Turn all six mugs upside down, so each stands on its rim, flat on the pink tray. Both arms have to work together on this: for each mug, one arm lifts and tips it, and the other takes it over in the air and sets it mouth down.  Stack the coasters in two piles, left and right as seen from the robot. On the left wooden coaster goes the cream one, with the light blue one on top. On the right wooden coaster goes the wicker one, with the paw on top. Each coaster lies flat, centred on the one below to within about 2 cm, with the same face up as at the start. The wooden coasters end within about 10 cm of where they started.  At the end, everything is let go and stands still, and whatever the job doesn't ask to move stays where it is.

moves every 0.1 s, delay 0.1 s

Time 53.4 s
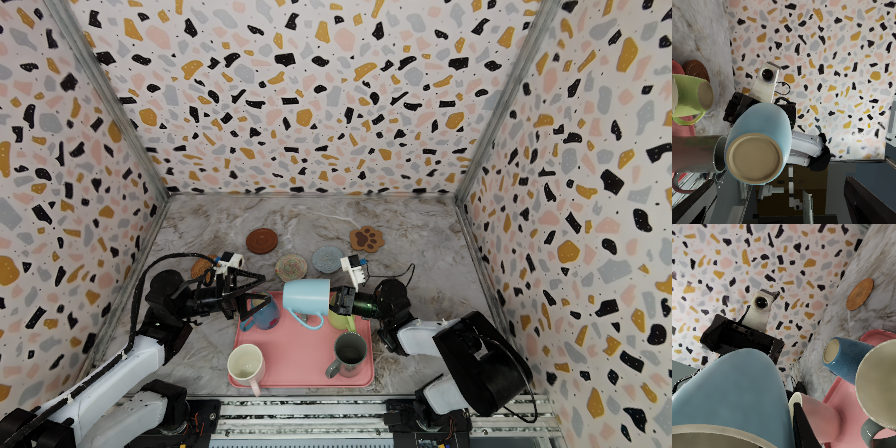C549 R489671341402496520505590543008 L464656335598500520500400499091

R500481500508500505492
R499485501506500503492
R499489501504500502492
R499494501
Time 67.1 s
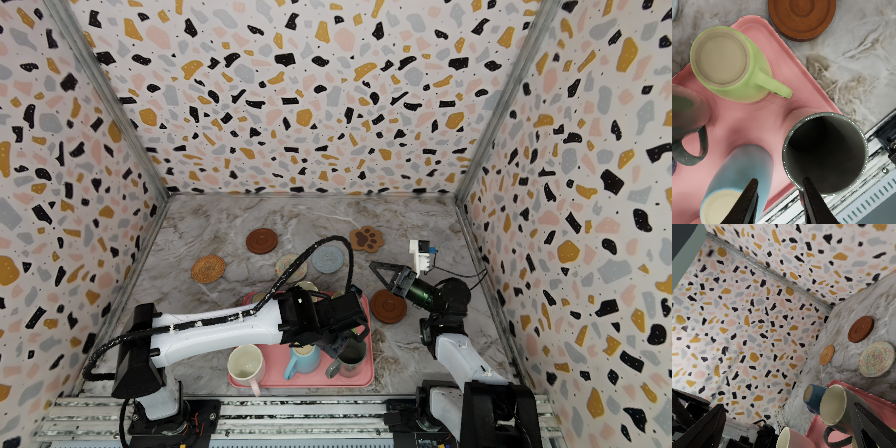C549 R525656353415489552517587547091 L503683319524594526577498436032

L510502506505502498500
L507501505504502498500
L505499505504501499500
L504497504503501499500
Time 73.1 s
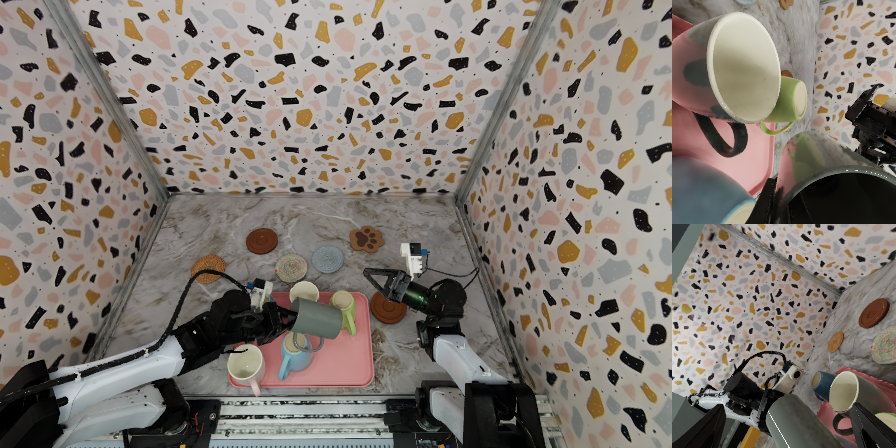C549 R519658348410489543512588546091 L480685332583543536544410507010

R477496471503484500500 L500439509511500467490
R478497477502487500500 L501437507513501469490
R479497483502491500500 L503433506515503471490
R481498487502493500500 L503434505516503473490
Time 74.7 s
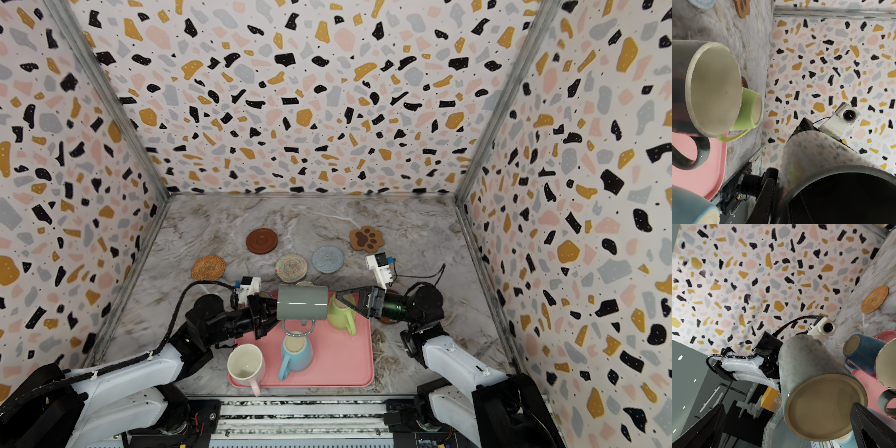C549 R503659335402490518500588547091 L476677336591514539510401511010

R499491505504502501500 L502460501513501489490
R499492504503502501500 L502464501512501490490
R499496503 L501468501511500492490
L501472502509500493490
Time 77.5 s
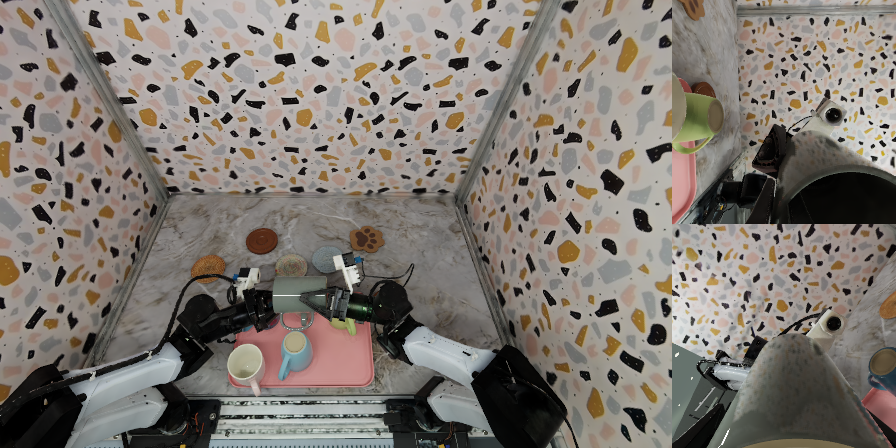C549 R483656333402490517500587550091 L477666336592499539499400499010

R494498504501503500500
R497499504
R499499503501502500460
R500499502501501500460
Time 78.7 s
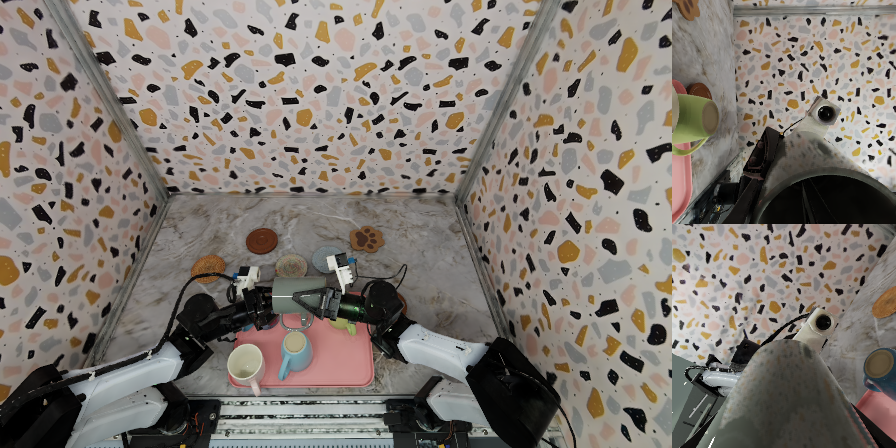C549 R480658334402493520503587549079 L477665337592497539498400498031

R501492499502500503490 L500507499
R501492499502500503490 L485507499
R501492499502500502490 L470507500
R501493500 L463509499498500503500
R501497501 L464510503497503503500
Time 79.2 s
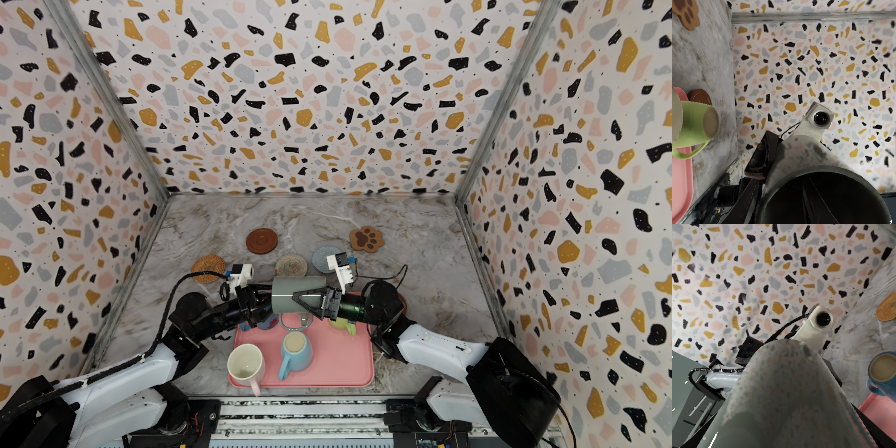C549 R480657333402491519502586550079 L471662338591495542497400496031

L469512508495506504500
L476519509492507505500
R504501498498502496490 L484512515493508504500
R506504497496503492490 L491502521495509503500
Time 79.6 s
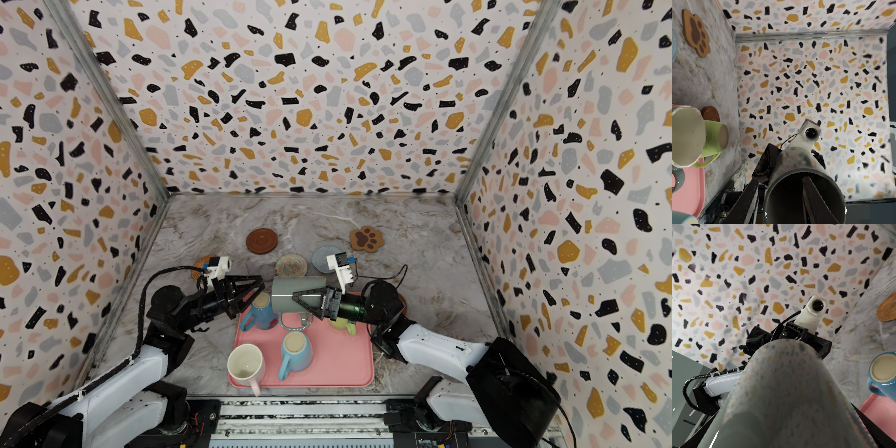C549 R480657333402491519502587550079 L459662344589496545498400495031

R508504496496504490490 L492498526496508502500
R509507498495505488490 L491495528498507502540
R508513499494506485490 L490494529499507501540
R508516498493505484490 L490495527499506501540
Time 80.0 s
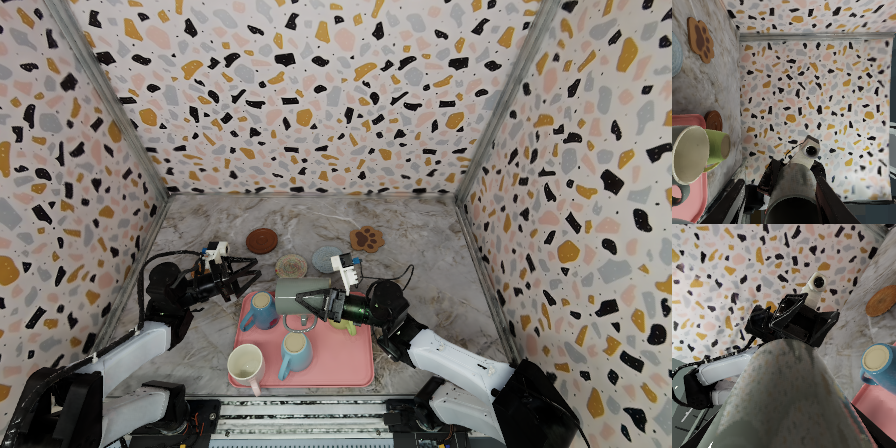C549 R483656332403499523510587548079 L455660354591499541499400498060

R508518497493505482490 L489496529499505501521
R510519496493504481490 L489496530499505501512
R509518495494504481490 L489497530498505501500
R512519493494503478490 L493501518497504500500
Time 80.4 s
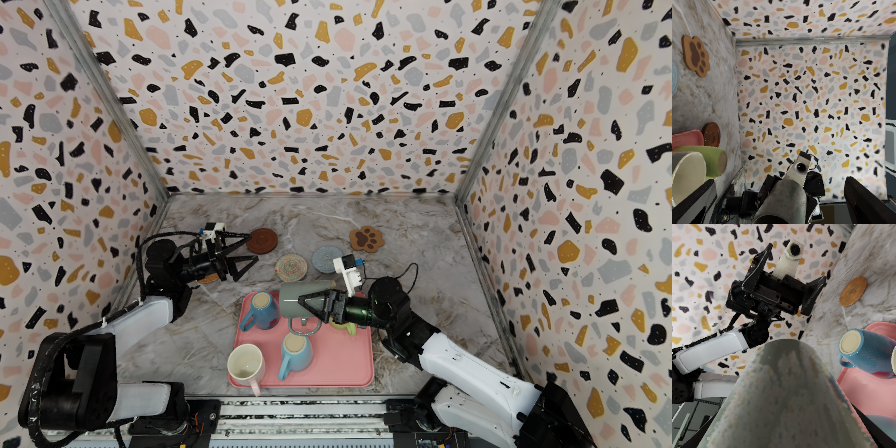C549 R486658331405514528525587542079 L451656366592498539499400496091

R514520491494503475490 L497507505496503500500
R517521490494503473490 L500510498496503500500
R518523489494502471490 L500511499495502500500
R520526488495501470490 L499511499495502500500
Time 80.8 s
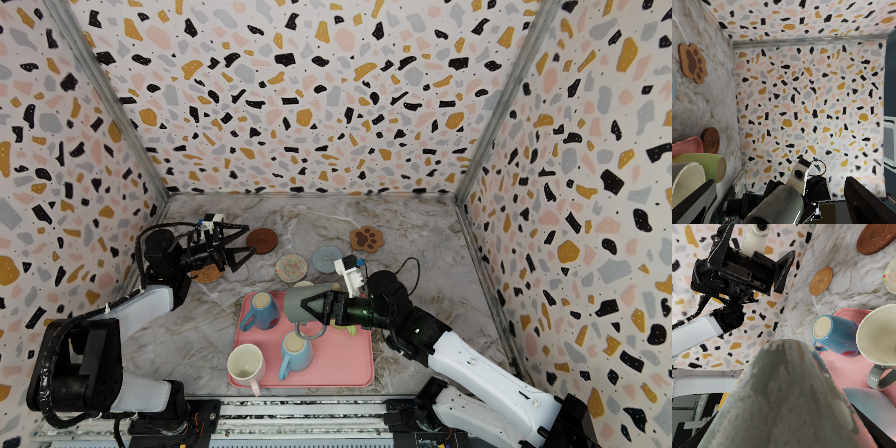C549 R489660330412535531545581536079 L450654369593497538499400495091

R520527488495500469490 L499511500495502500500
R520529489495499468490 L499511500495501500500
R521530489495498467490 L499509500496501500500
R522529489495497467490 L500506500497500500500
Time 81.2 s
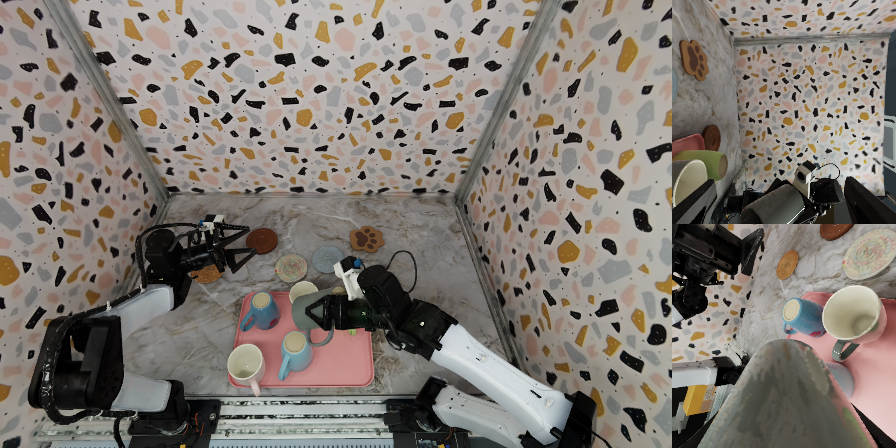C549 R493663327424558531565568534079 L450655369593498536499400496091

R523527488496496468490 L500505499497500500500
R523526487496495468490 L500505500
R524526486496495468490 L500504500
R525525486496494468490 L500503500
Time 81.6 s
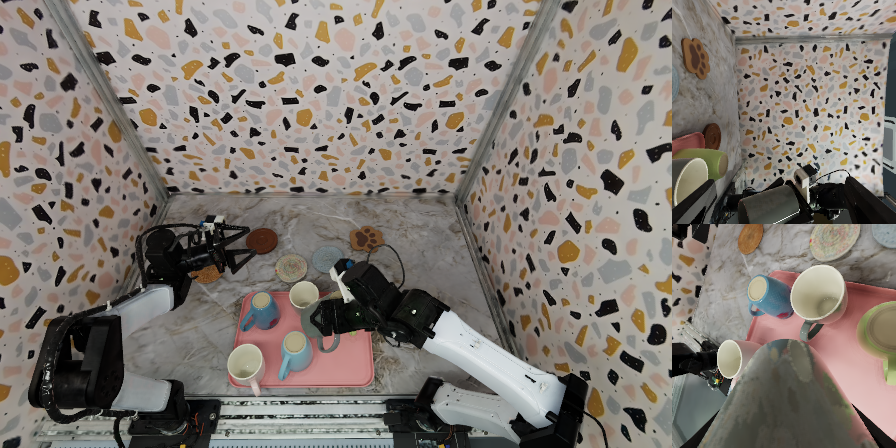C549 R497667325442576528580548536079 L450656369593499536499400498091

R526524487496494468490 L500503500
R523520489496496475490 L500502500
R523519490497496476490
R523518489496495477490
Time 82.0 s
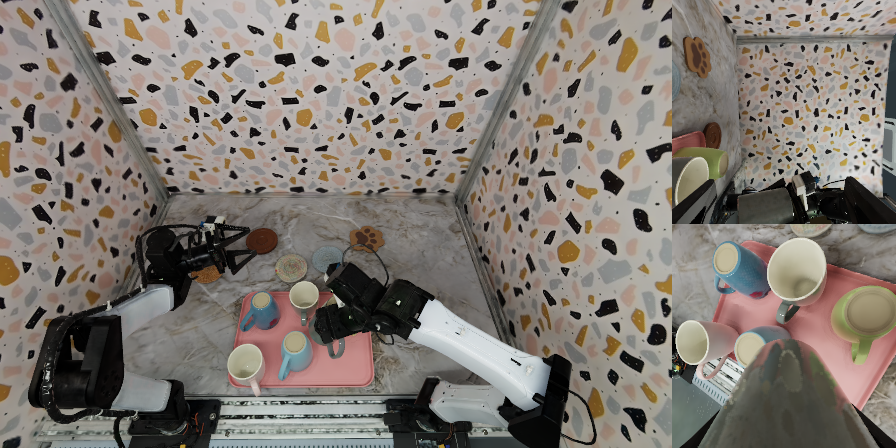C549 R500670323459588525587529541079 L450656369593499536499400499091

R522517489496495477490
R519516490496496481490
R521516490496496481490
R522515490496496480490
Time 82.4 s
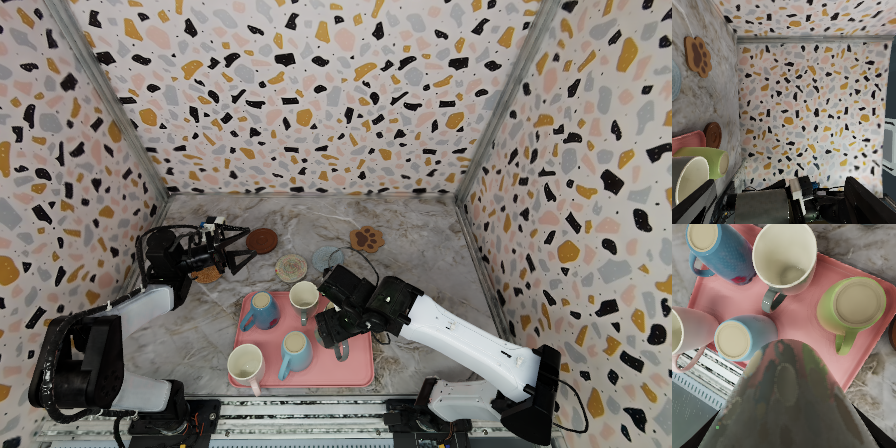C549 R502672322470592524588517545079 L450656369593499536499400499091

R522515490496496478490
R521514490496496479490
R521513490496497483490
R520512491496499486490
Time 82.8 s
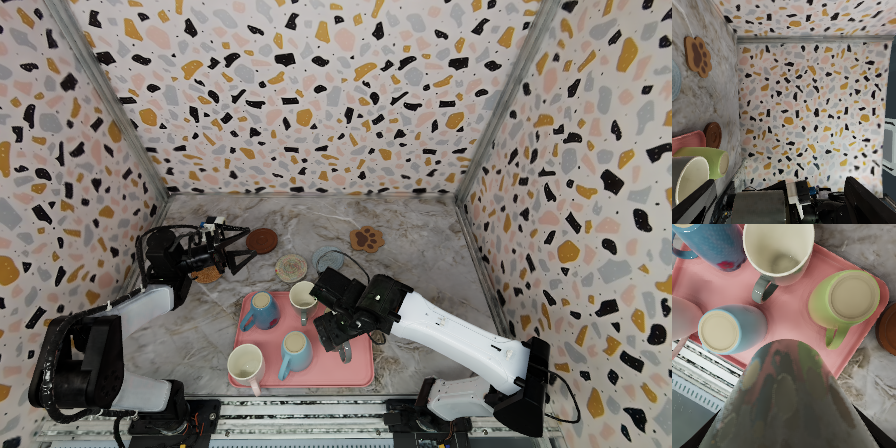C549 R504674321479595523587507549079 L450656369593499536499400499091

R519511492496500488490
R518510492496500489490
R517510492495500489490
R517510492495500489490
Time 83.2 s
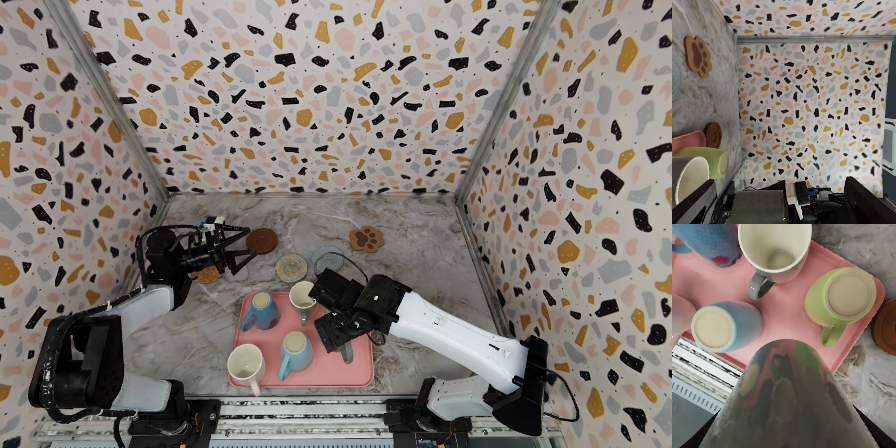C549 R504674321481595523587506549079 L450656369593499536499400499091

R515509492496500490490
R512507494497500492490
R509504495498500495490
R506502498498501497490
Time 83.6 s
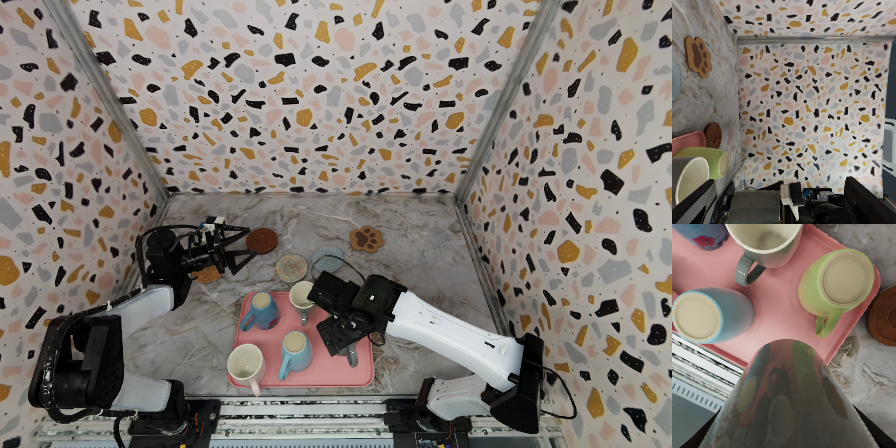C549 R507676319488597520587501549079 L450656369593499536499400499091

R503501499
hold
hold
hold
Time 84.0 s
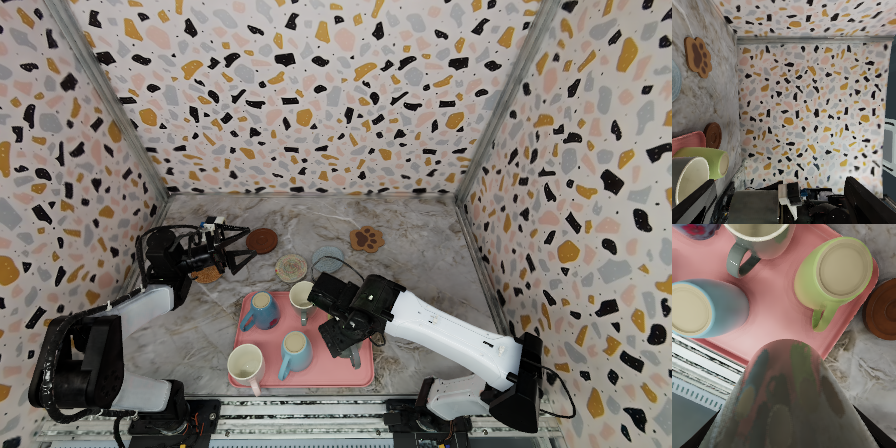C549 R508676319490598519587499549079 L450656369593499536499400499091

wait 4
R499515500
R499530500
R500543500
R500549499
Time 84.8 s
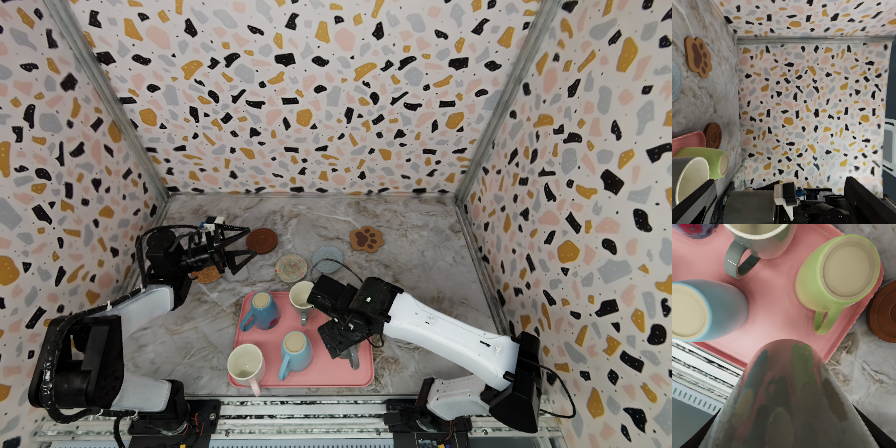C549 R508681319491598518587499549079 L450656369593499536499400499091

R497545501500500502490
R494543502501500504490
R494540503501500504490
R494540502501500504490
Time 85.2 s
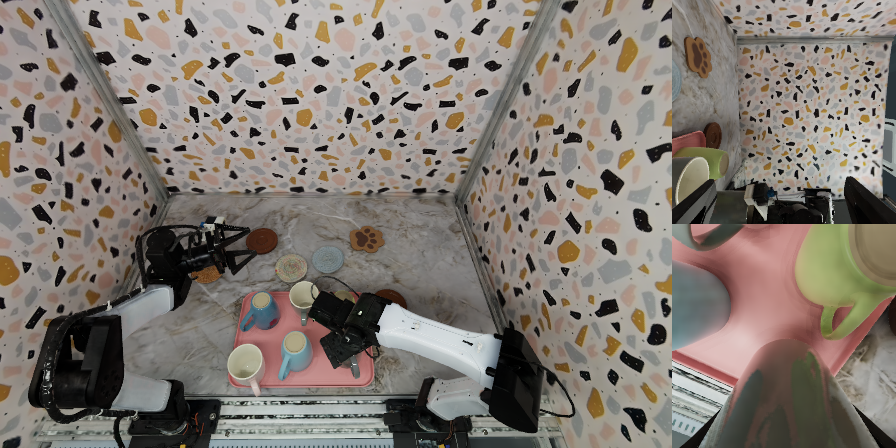C549 R509695318493598517587497550079 L450656369593499536499400499091

R495533502501500503490
R495527501
R496520501
R498516500
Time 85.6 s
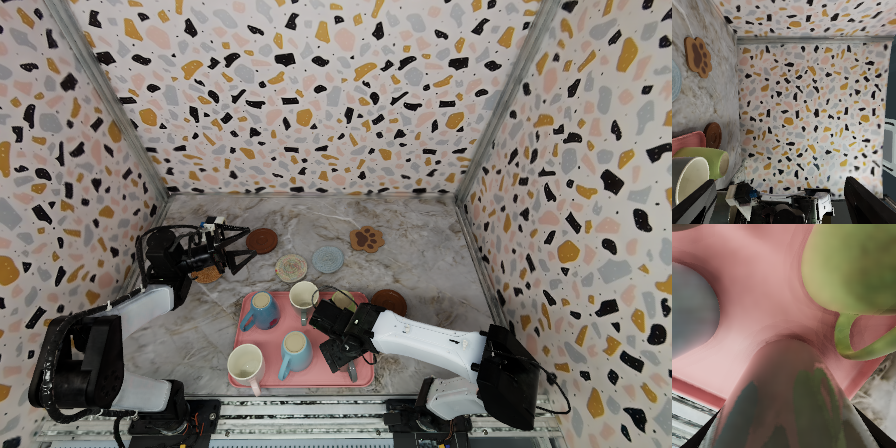C549 R508704319491598518587498550079 L450656369593499536499400499091

R500513499
R502511498
R503510498499500500514
R504509497499500499513
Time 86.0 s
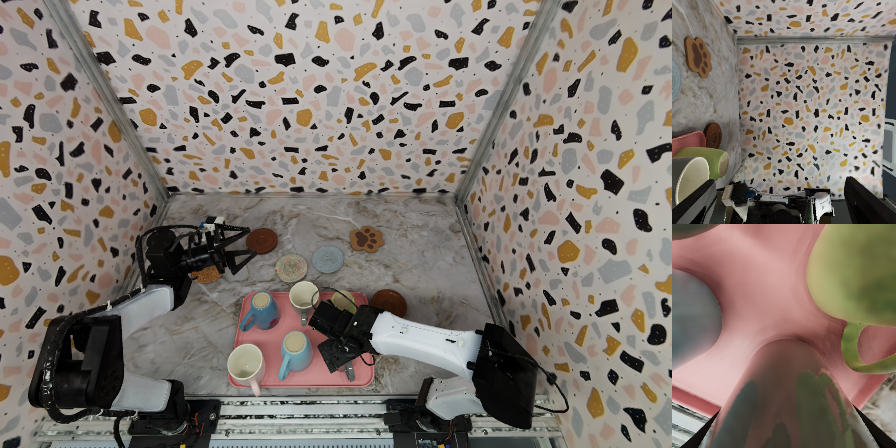C549 R507706319489598519587500550079 L450656369593499536499400499091

R505509497498500499512
R506509495
R507509495498500498500
R508510494498500497500
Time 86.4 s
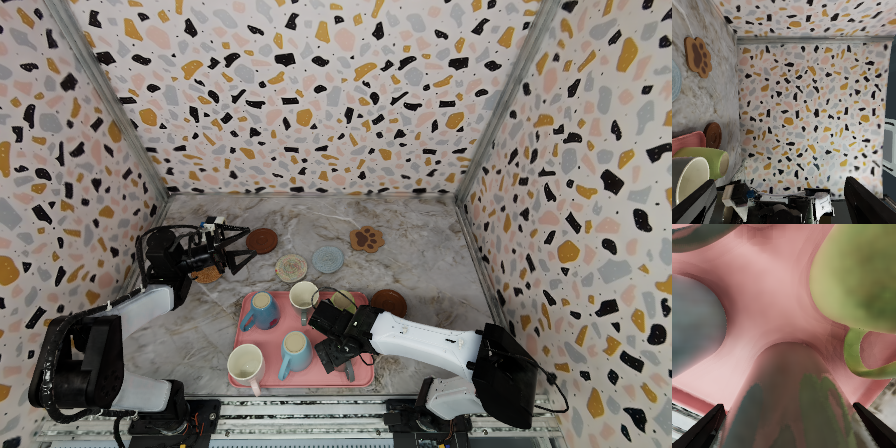C549 R506706320488597520587501550091 L450656369593499536499400499091

R507486495498500498500
R504460497
R503437497502500505500
R502423497505500511500
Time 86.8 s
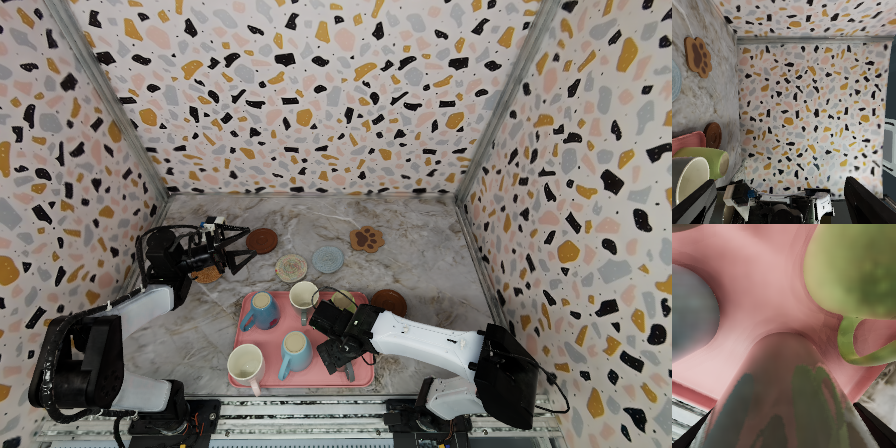C549 R507702319490598519587500550091 L450656369593499536499400499091

R509430493507500515500
R513441491508500516500
R500451503508502513460
R483454516507505511460
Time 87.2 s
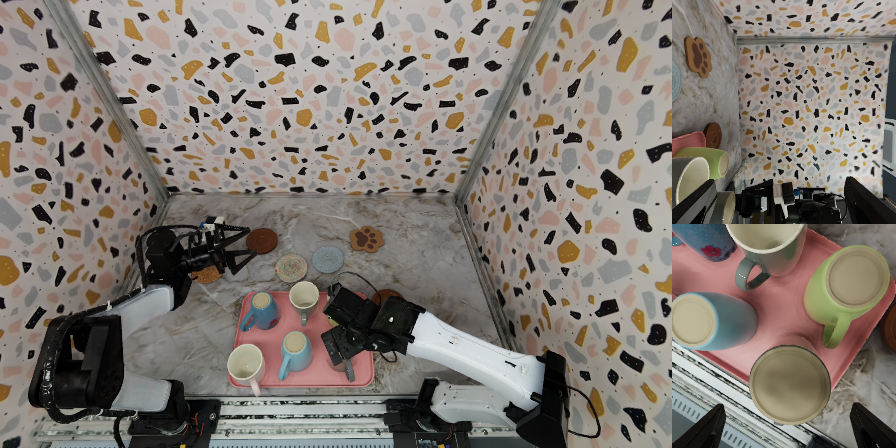C549 R508680319473592528586510550082 L450656369593499536499400499091

R468467528505508505460
R465481533503509501480
R466491535502510498488
R476491527503508500500
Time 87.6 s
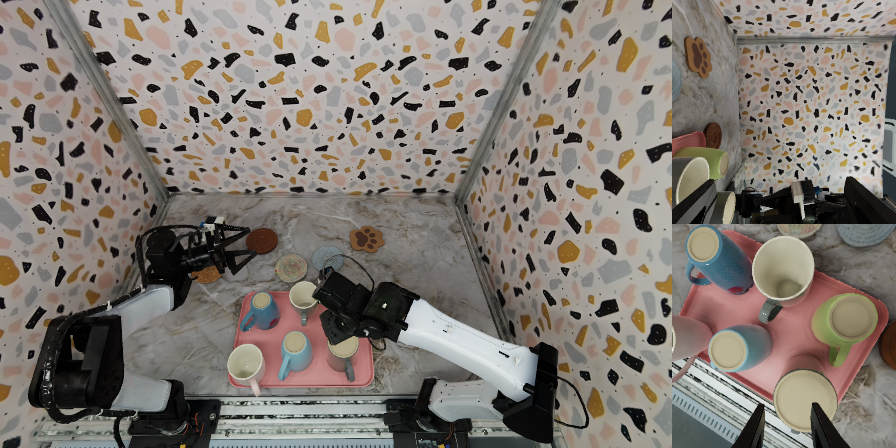C549 R498673326473591532588510546032 L450656369593499536499400499091

R475492527504508500500
R473495528504509500500
R467498534504510499500
R475499527503508499500
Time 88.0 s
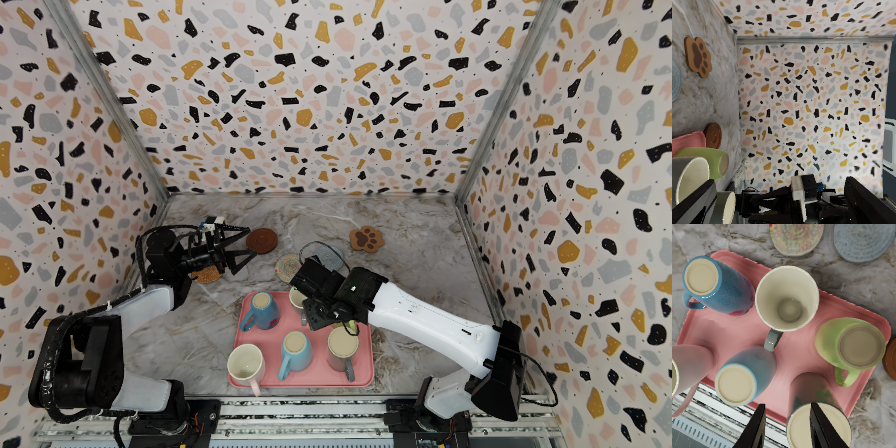C549 R491674332477591534591508541032 L450656369593499536499400499091

R476501526504508500500
R475502528504508500500
R471506531504509500500
R476506527504507500500
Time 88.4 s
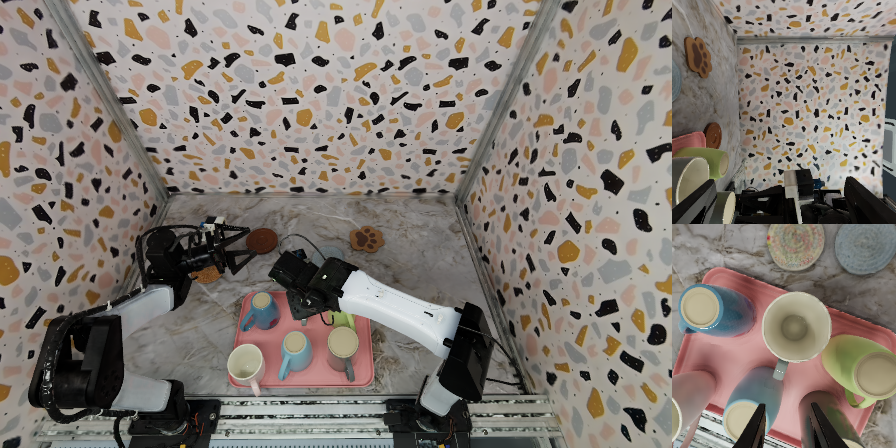C549 R483677339482592535593504535032 L450656369593499536499400499091

R481505523504507500500
R484502521504506501500
R483501521505506501500
R486503519504505500500
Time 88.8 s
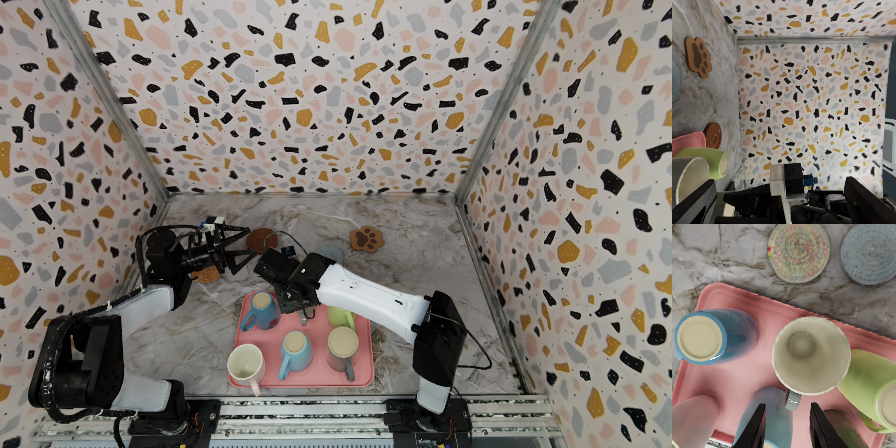C549 R477681344486592536595502531032 L450656369593499536499400499091

R489502517504505500500
R490499515504504501500
R491498514504504501500
R491498514504504501500
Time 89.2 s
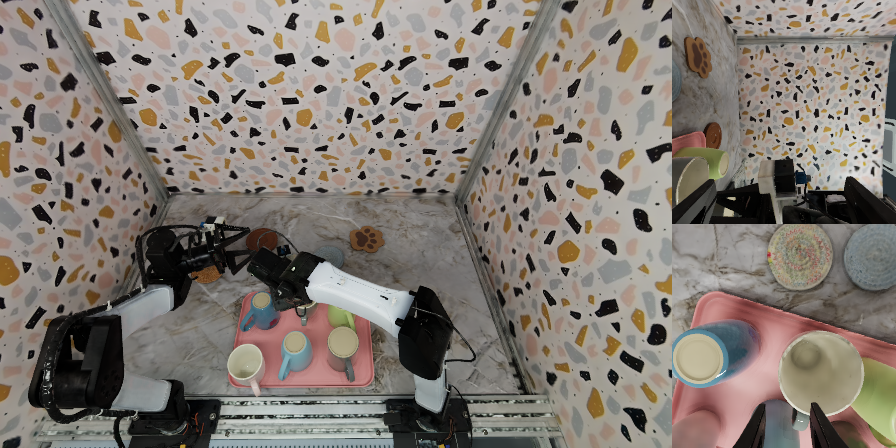C549 R474684347488592537596500529032 L450656369593499536499400499091

R491498514503504501500
R492499513503504501500
R494498512503503501500
R497496510503503501500
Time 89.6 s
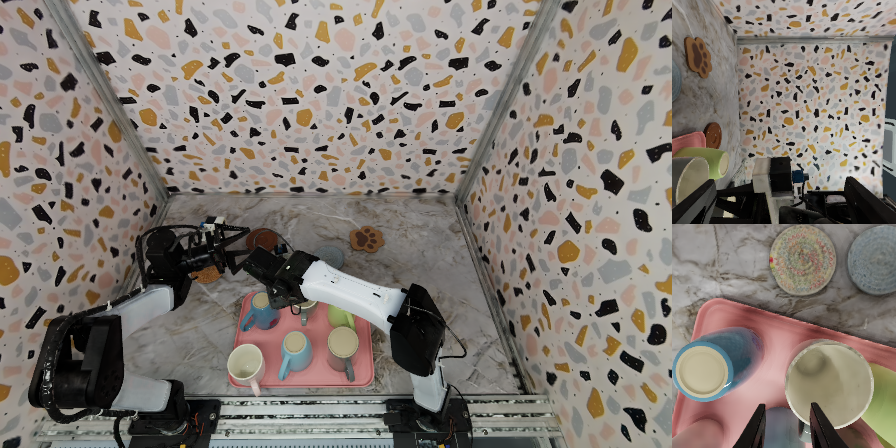C549 R472686349489592537596500528032 L450656369593499536499400499091

R498495509503503501500
R497494509503503501500
R497494509503502501500
R498495509503502501500
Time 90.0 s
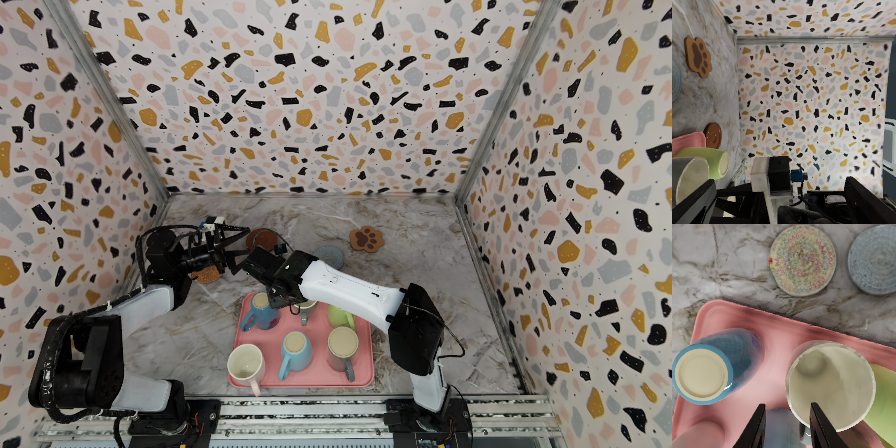C549 R472686349489592538596500527032 L450656369593499536499400499091

R500497507503502500500
R500498504
R499498503
R499499501
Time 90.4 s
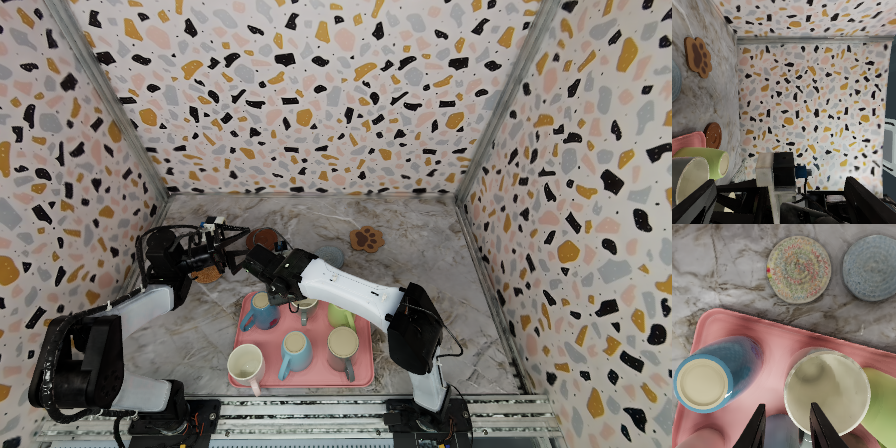C549 R472685351490591540597500525032 L450656369593499536499400499091

hold
hold
hold
R499515499
R499530500
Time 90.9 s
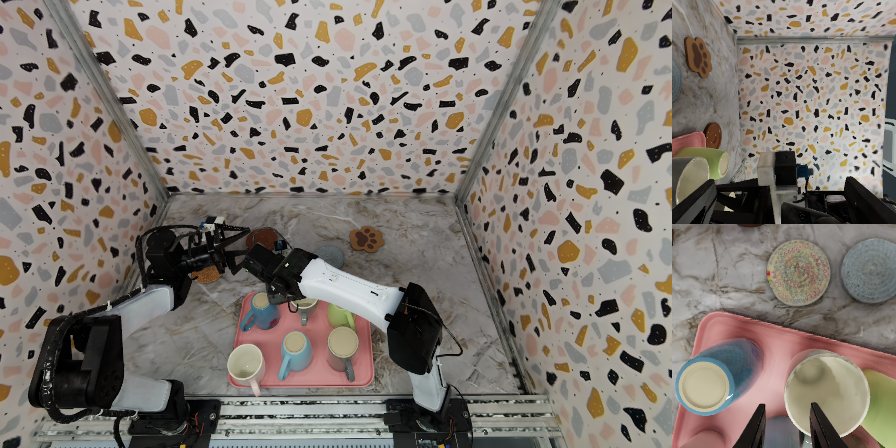C549 R471684351489591541597500525032 L450656369593499536499400499091

R500534499
R500536498
R497533500
R498529500
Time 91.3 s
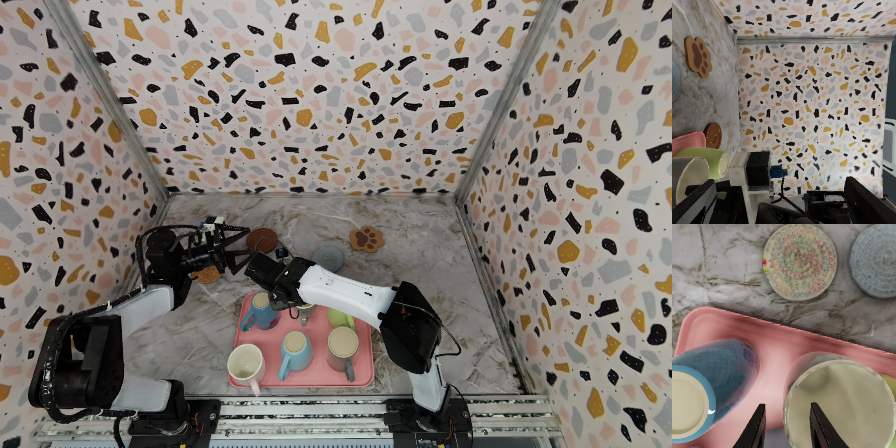C549 R472694351490591541597500525032 L450656369593499536499400499091

R498525500
R498517499
R499512499
R501509498499499500468
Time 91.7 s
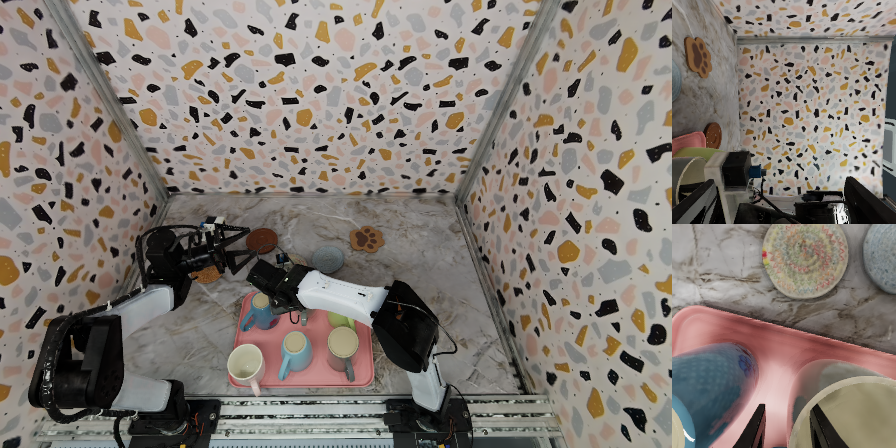C549 R471699352489590541597500525032 L450656369593499536499400499091

R503509497499499499468
R503508496499499499487
R503508496498499499491
R503508496498499499491
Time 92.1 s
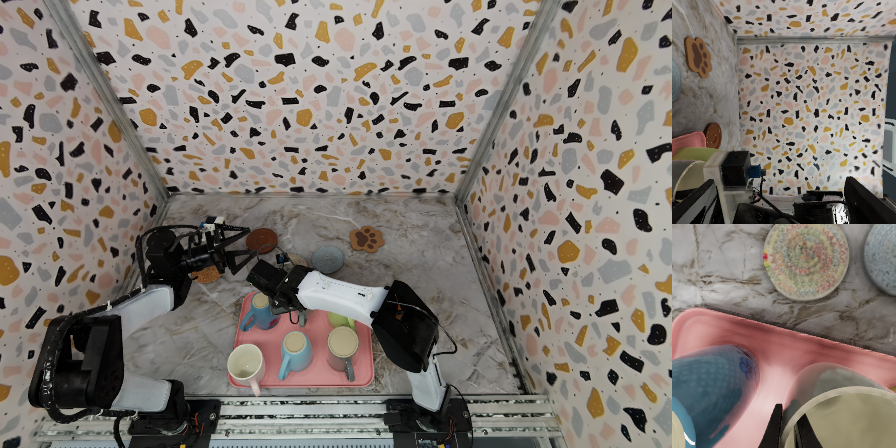C549 R471699352489590542597501525009 L450656369593499536499400499091

R503508496498499499491
R503493496
R503478497498500500491
R503463497
R502464497
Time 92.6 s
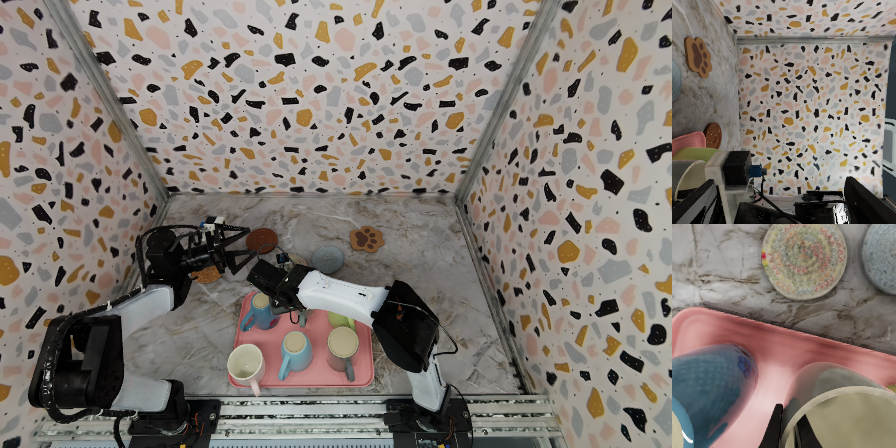C549 R471699352490591541597500525009 L450656369593499536499400499091

R502457500500502510492
R506455500500505517492
R509453500500506524492
R507449502501507529492
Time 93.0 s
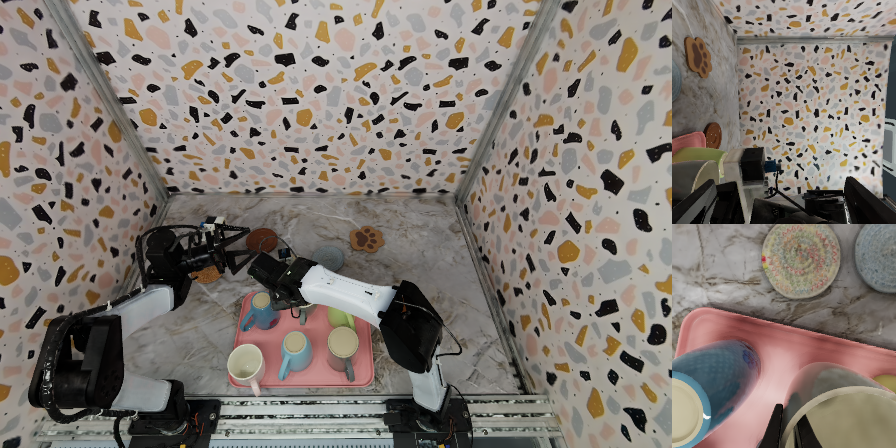C549 R473693352487591538597505522009 L450656369593499536499400499091

R501451504503506533492
R496455504503505534492
R494457504504504535492
R492454505505503536492
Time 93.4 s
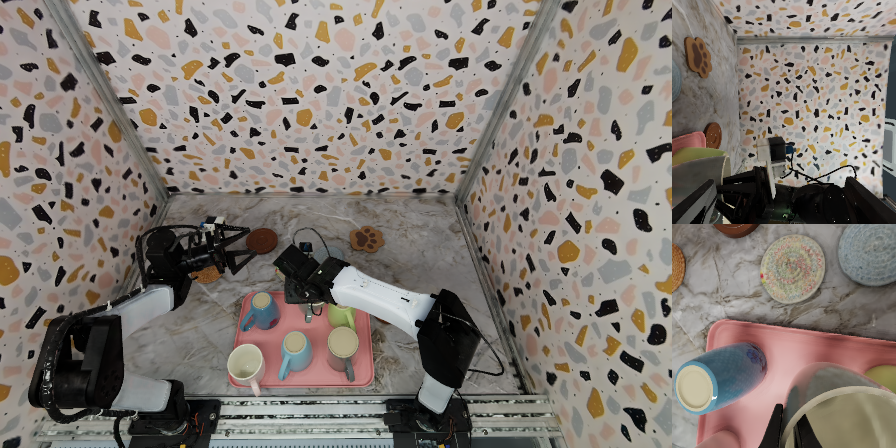C549 R479687352471587539596526513009 L450656369593499536499400499091

R490449507507502538492
R489444508508501539492
R488441508509500540492
R488439508510499540492
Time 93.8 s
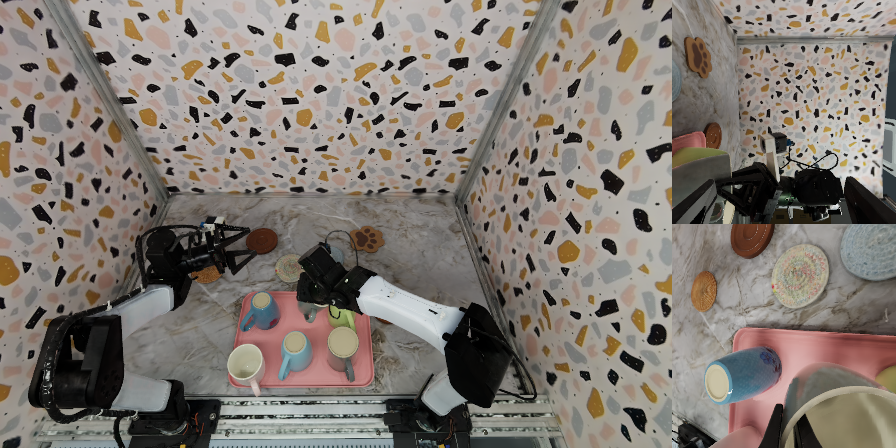C549 R482684352453578542587549507009 L450656369593499536499400499091

R488437508512497541492
R488434508514496541492
R489431507516495541492
R489426506518493541492
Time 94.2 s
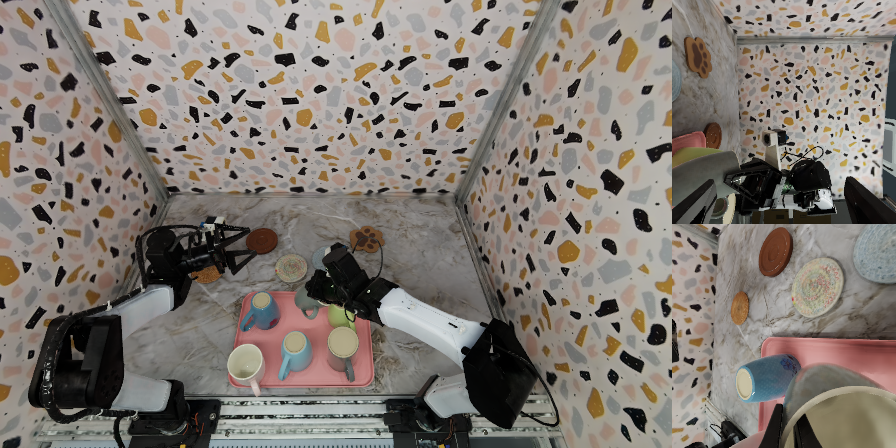C549 R485681354437562546572569504009 L450656369593499536499400499091

R491422506520492541492
R489426504519492534492
R491423502521491534492
R493421500523489534492
